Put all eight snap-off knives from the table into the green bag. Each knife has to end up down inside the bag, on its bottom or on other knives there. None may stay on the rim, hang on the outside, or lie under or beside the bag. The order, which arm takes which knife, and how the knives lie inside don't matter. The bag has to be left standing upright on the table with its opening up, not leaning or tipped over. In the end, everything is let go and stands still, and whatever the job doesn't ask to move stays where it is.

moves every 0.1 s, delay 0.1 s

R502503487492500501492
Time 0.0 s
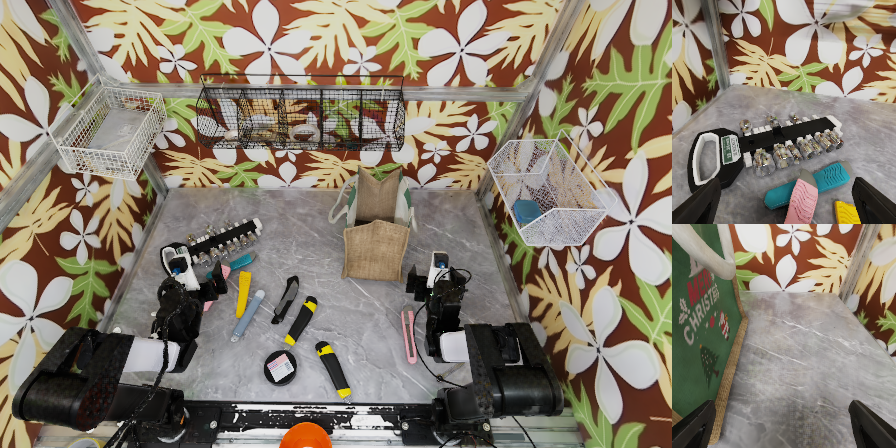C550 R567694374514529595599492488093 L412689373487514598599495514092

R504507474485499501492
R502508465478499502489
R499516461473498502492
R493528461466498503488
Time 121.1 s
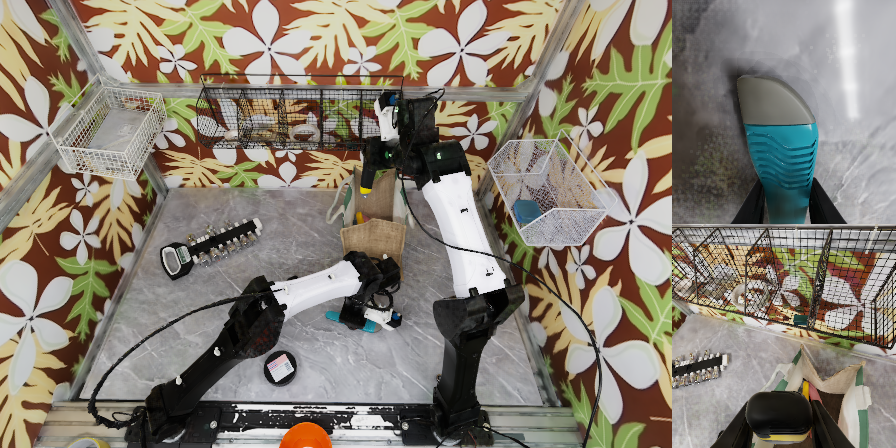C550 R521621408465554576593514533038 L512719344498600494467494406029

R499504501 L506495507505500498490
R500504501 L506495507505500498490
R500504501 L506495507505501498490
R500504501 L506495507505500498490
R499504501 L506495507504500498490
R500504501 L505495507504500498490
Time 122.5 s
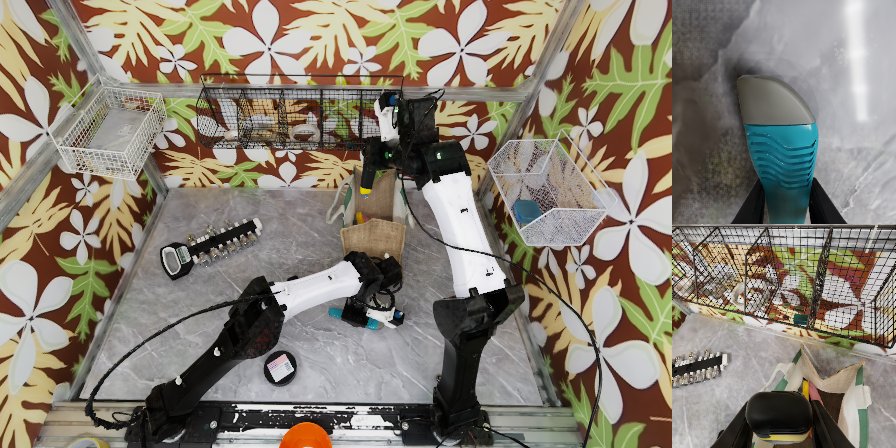C550 R521621408465554576593514533038 L514718346500600499466499406029

R500503501 L498499499
R500502501 L498499499
R499502501
R500502501
R500502501
R500502501
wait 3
L501498500
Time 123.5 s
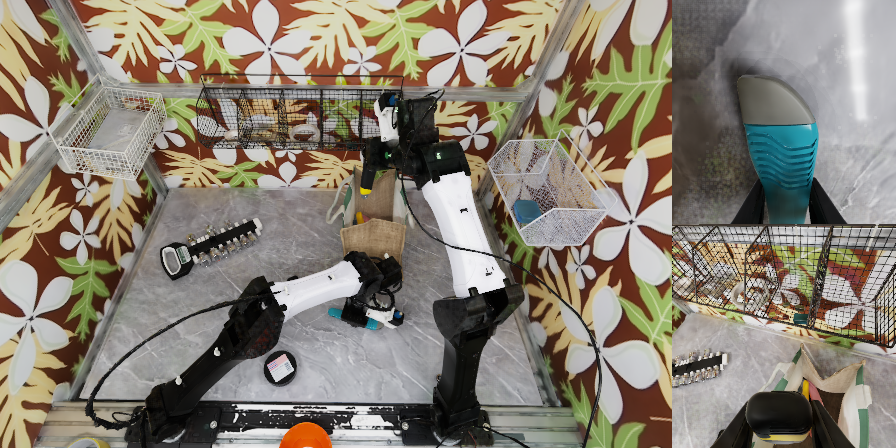C550 R521621408465555576593514533038 L514718346499600499466499406029

L501497500
L501497500
R502512505497502497505 L501496501500500499520
R505524510495504494500 L501495501500500499520
R508536513492505491500 L501494500500500499517
R511541513491506489500 L502493500
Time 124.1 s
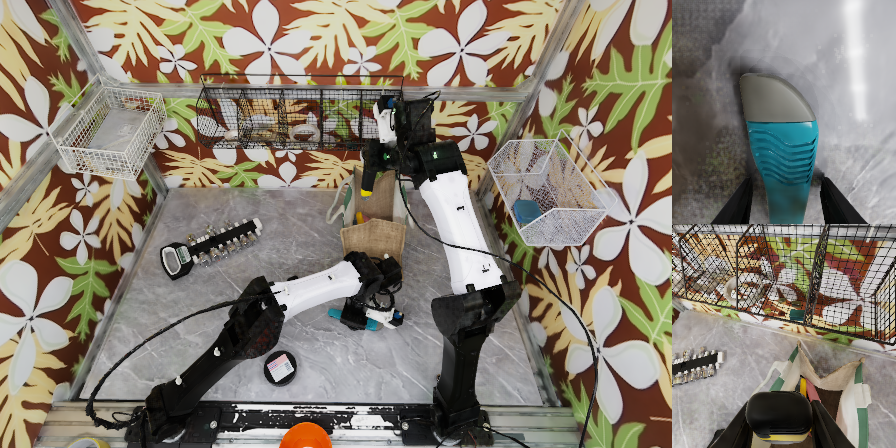C550 R522626410468558575594513531038 L514718346499600498466498406047

R512541510490506489500 L500478500
R512539507490505489500 L498463501
R510530504492504491500 L499460502501499498500
R509529501493502492500 L488459501501496498500
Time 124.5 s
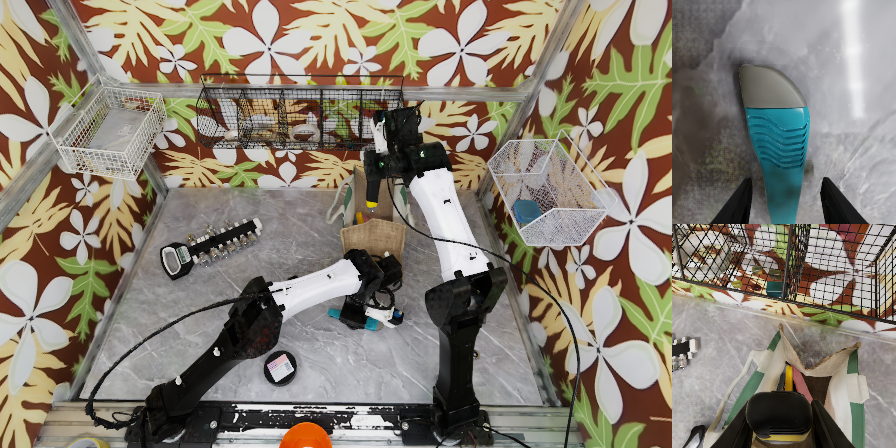C550 R525639414478569569597506525038 L513714346499600498466498406047

R508528500493501493500 L475464500500494499500
R506525499494500494500 L471474500499493500500
R504529500493499495500 L468479504500491500500
R503537501492498495500 L467485505501489499500
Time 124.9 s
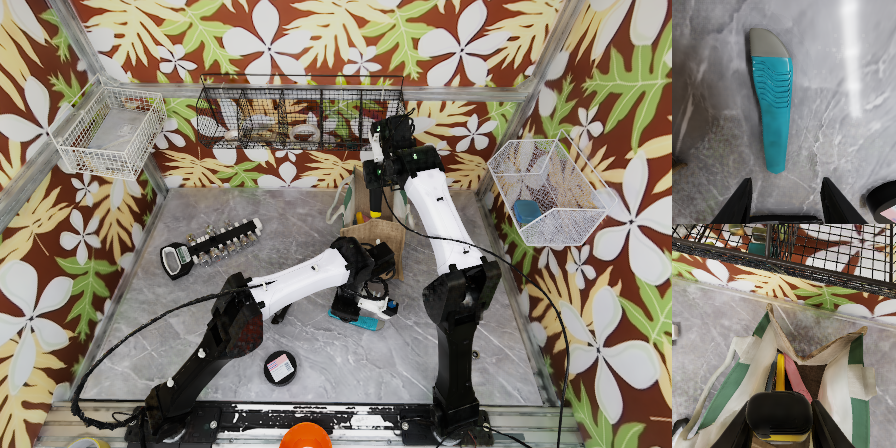C550 R526648414482575564597502524038 L507702345500600499470499405047

R501544503492495495500 L463489505502489499500
R498547505493494496500 L463488507503488497500
R497545509497492498500 L465487510505488495500
R496541512500490500500 L466489511506488495500
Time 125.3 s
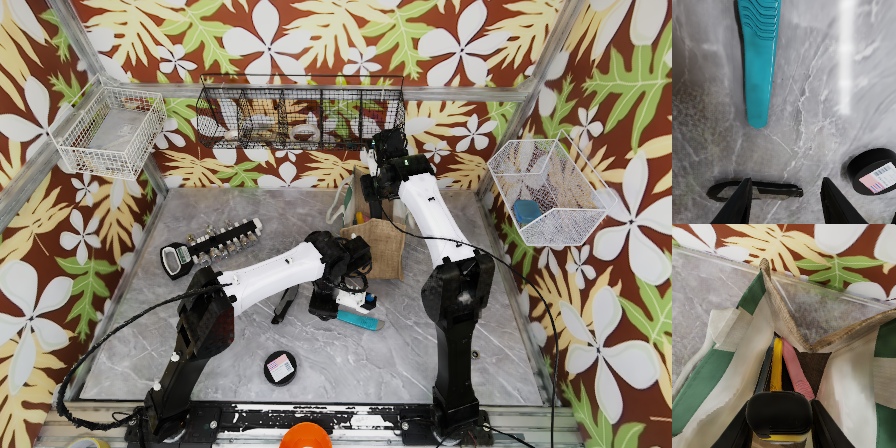C550 R526663414485582555596499528038 L493698345498600498480497402047

R496524512502492501500 L479494510505491496500
R495518513505491502500 L479496510505491497500
R493517513506490502500 L475497510505490497500
R494521509505490502500 L464496509505489497500
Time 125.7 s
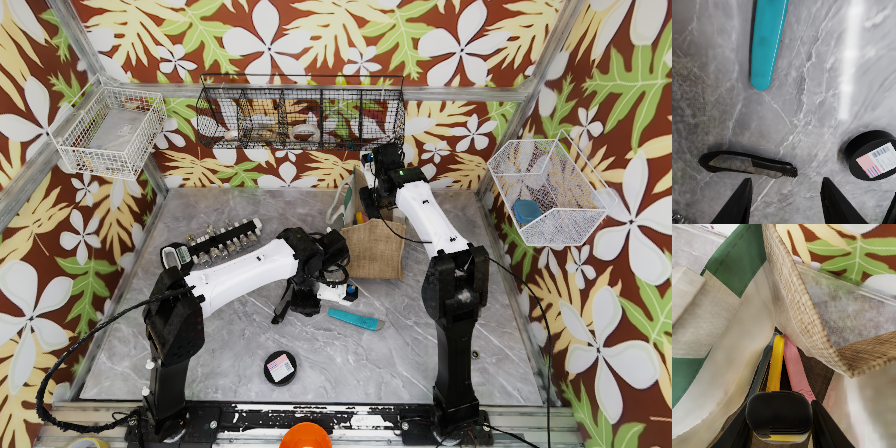C550 R525675416481583552594499535038 L483695345502600501489501401047

R496517507505491502500 L461492510506488497500
R496506508506494502514 L463492511507488496500
R498498507505496502512 L463494510506488496500
R499493504504497502508 L462496510506488497500
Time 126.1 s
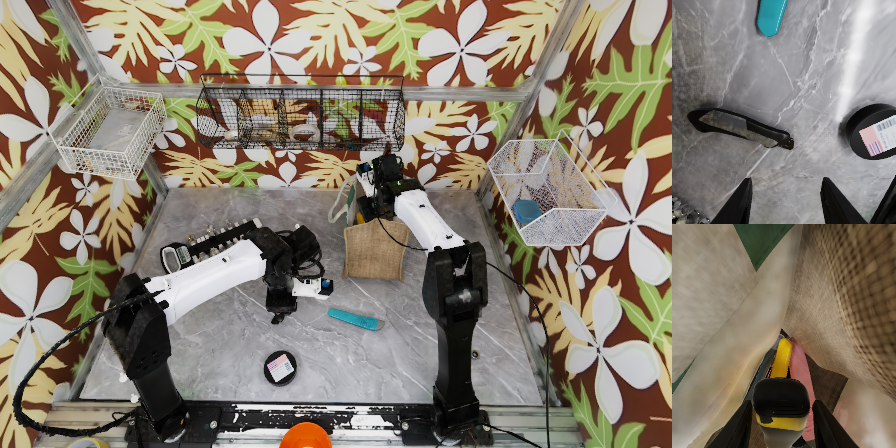C550 R524683417477582552591498542046 L469692346504600504502504400047

R500492502502498502500 L462496510506488497500
R504480498498505500500 L463496510506489497500
R507466496495511499500 L463497509506489497500
R507466497495511499500 L475498509505492498500
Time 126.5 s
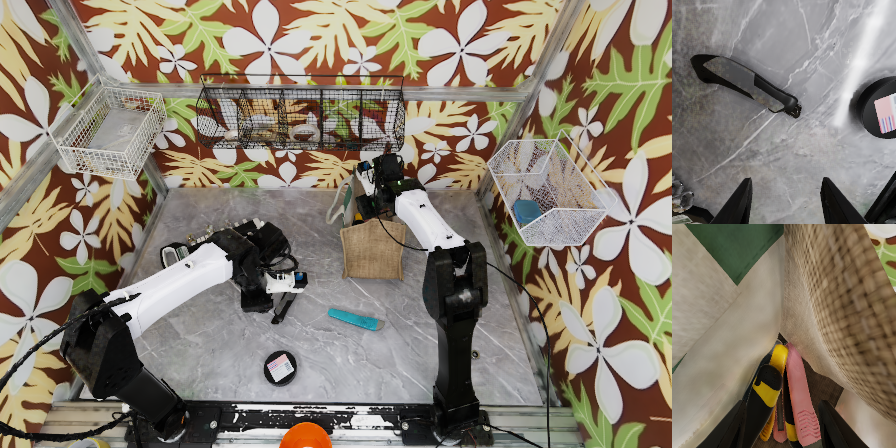C550 R524680419477581554591498542050 L455690347506599508515507401047

R509466490494512498500 L478499509504494498500
R510476479490513496500 L477499509504494499500
R509483477488512496500 L475500508504494499500
R505480471490510496500 L474499507504494498500
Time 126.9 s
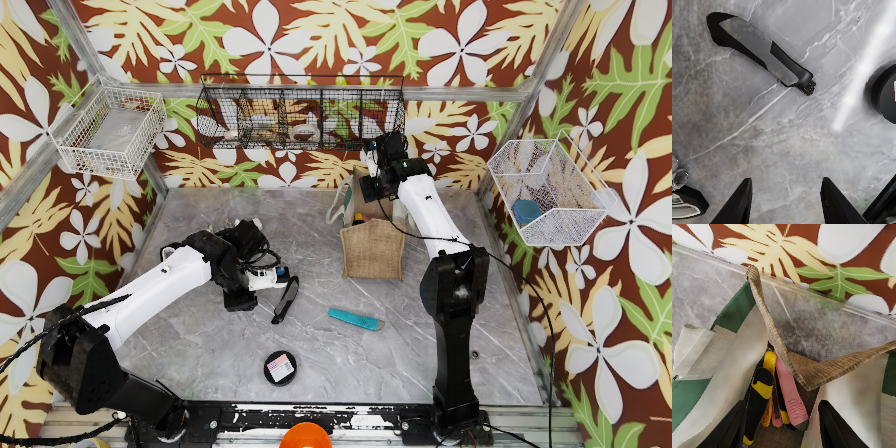C550 R527665420484580557595497531050 L446689347507599512525510404047

R503479464491508495500 L474498507505494498500
R503482464491506495500 L476499507504494498500
R501477461493503495500 L479499507504495498500
R500473458495501496500 L481499507503496498500
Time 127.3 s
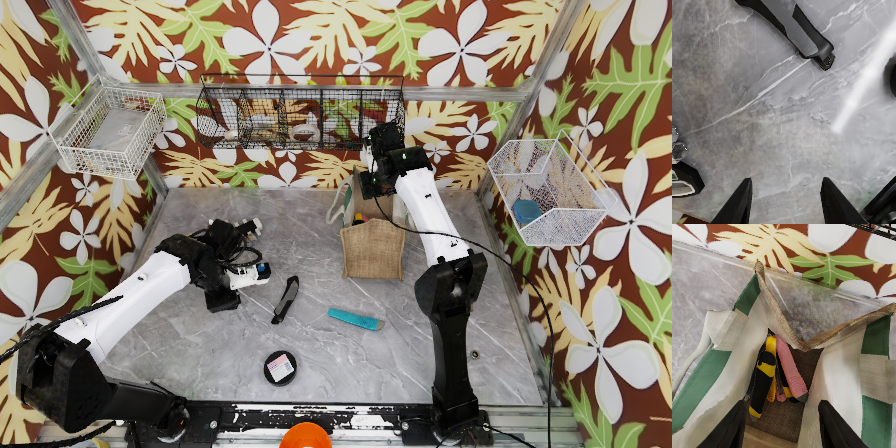C550 R527657413490584554596495526050 L436688348506599516533513406047

R501479461495501496500 L485500507503497498500
R499473457497499496500 L493501506
R498466454499497497500 L500502506
R497464450500495496500 L503502506
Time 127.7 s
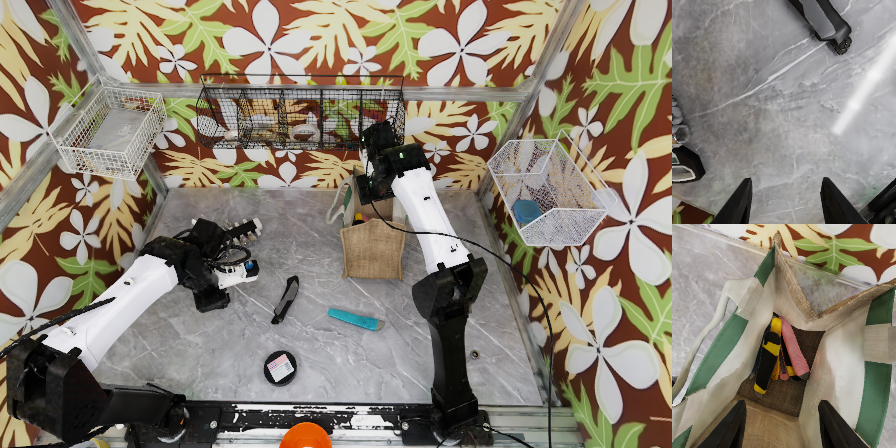C550 R525655405493587549596492528050 L431687348506598518537514408047

R496467446500493496500 L503502507
R496478445498492494500 L503502507
R496487446496490492500 L503502507
R495494448495489491500 L503502506
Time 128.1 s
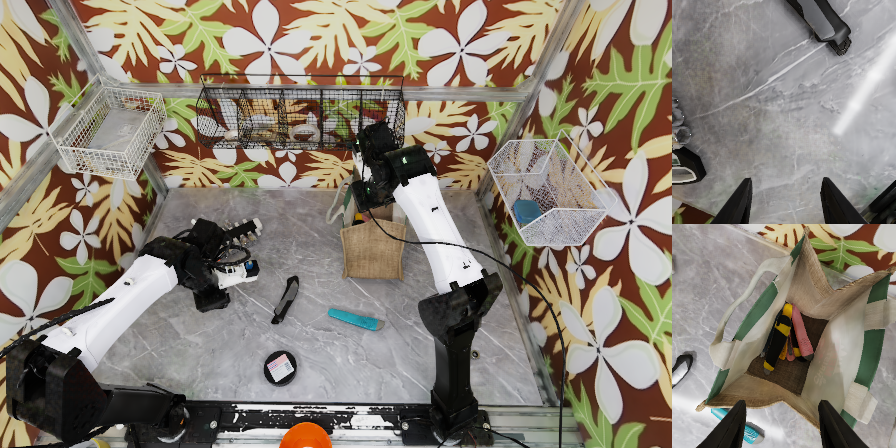C550 R521647391492587549593489535050 L431687348507598518537515408047

R496499449495489490500 L502503504
R496505449494488489500 L501503502
R497507451495488489500 L500503501
R497512455494487489500 L500502500
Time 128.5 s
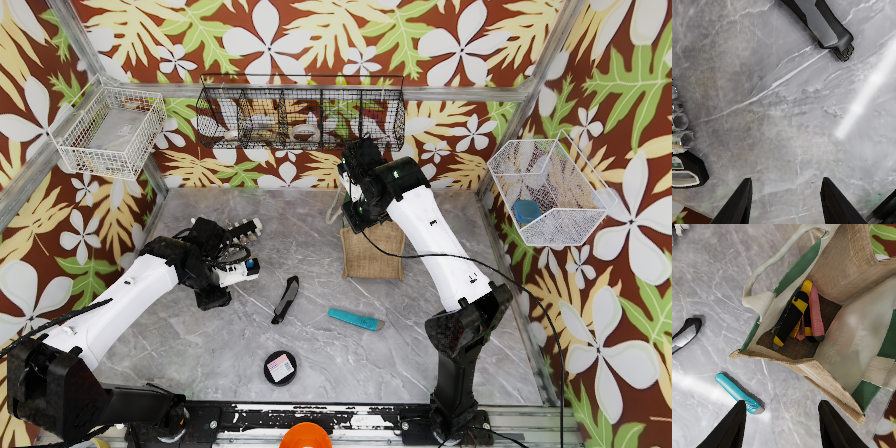C550 R516649378494590543587483547050 L432687350508598519536515408047

R497516459493487490500
R497521466492486490500
R496525470491486490500
R495528474491485491500
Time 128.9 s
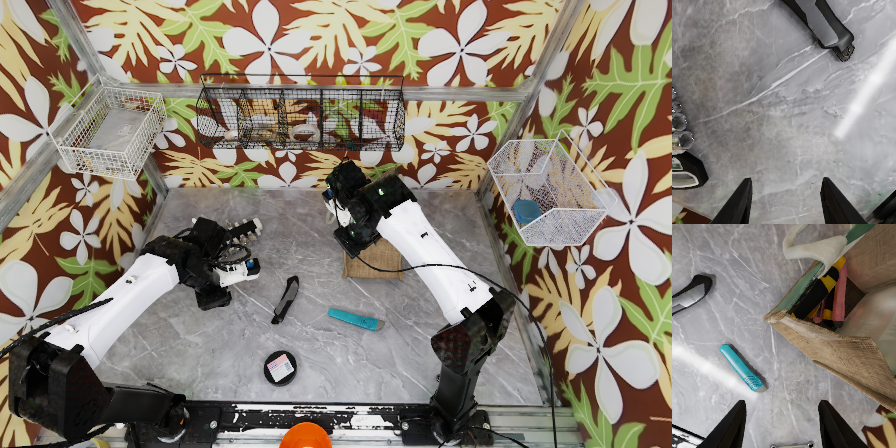C550 R513657367498594533577480561050 L432687350508598519536515408047

R494529477490485492500
R493531480490485493500
R492532482489485494500
R491538483488485494500
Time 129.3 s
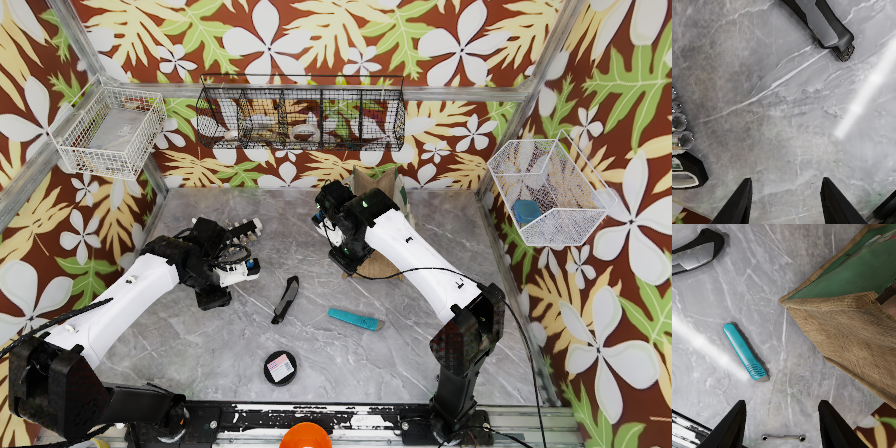C550 R510668362502597524566480573050 L432687350508598519536515408047

R490542484487485493500
R490544484486486493500
R490543484486486493500
R491542483486486494500
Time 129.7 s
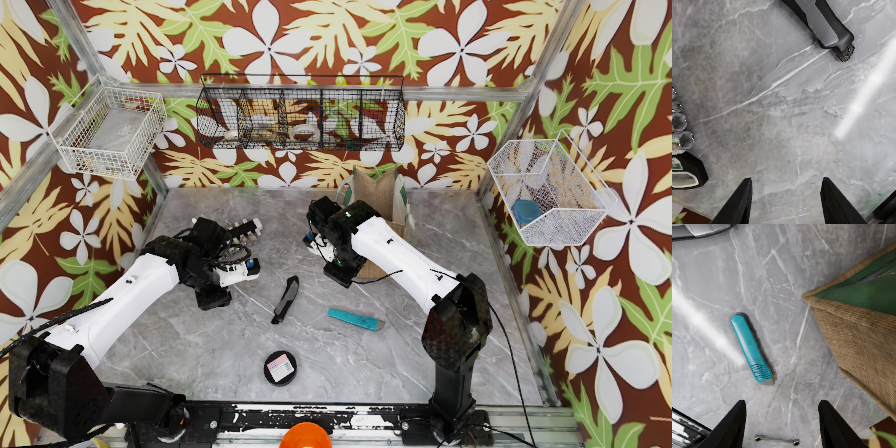C550 R507681359506599514554485583050 L432687350508598519536515408047

R493539483486487494500
R496528485489490496500
R497524485490491496500
R498521485490492496500
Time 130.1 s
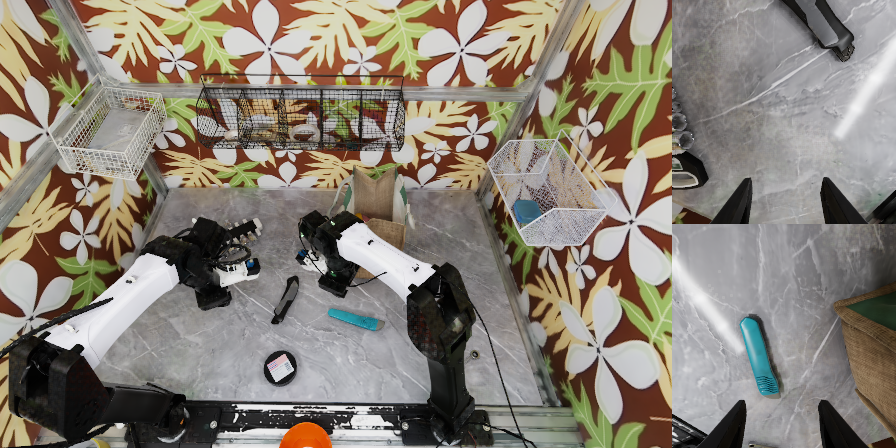C550 R504692357509599505545491589050 L432687350508598519536515408047

R498521484490493496500
R499521484490493496500
R502514485492495496500
R502511485492496497500
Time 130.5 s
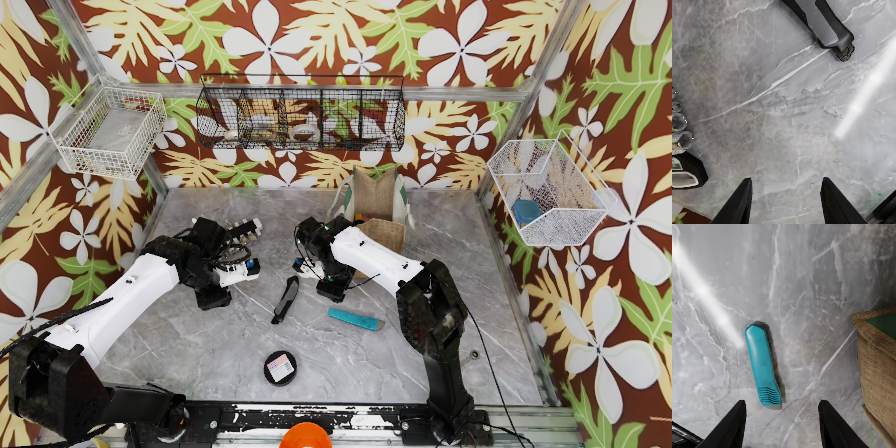C550 R503698357511599501539495592050 L432687350508598519536515408047

R502510485492496497500
R502512485492496496500
R503513484491496496500
R503513484491496496500
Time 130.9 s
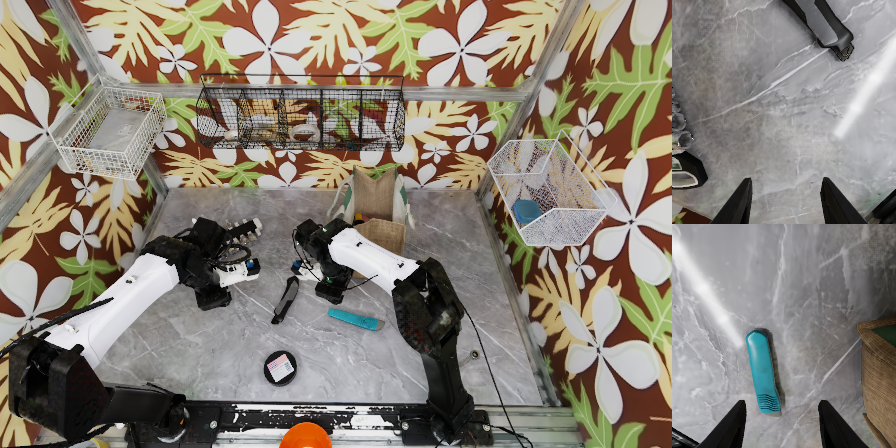C550 R502701357510599500537496593050 L432687350508598519536515408047

R504511484491496496500
R504508485492497496500
R504505485493498496500
R505503485494499496500
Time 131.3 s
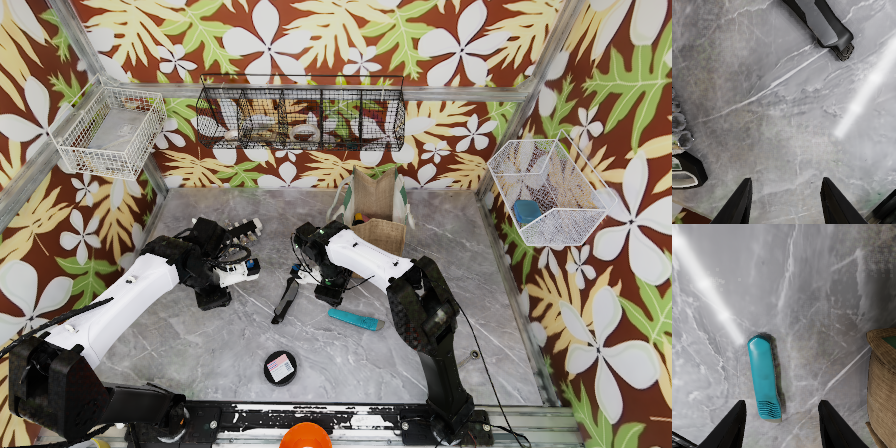C550 R501703356511599498535498594050 L432687350508598519536515408047

R505502486494499497500
R505502486494499497500
R506502486494499497500
R506502487494499497500
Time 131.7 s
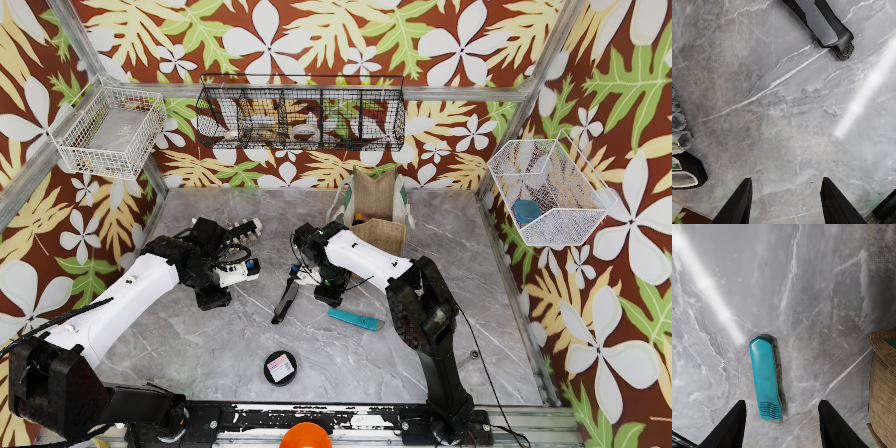C550 R501703356512599498534498594050 L432687350508598519536515408047

R505501489495499497500
R503501493497500498500
R502501496
hold
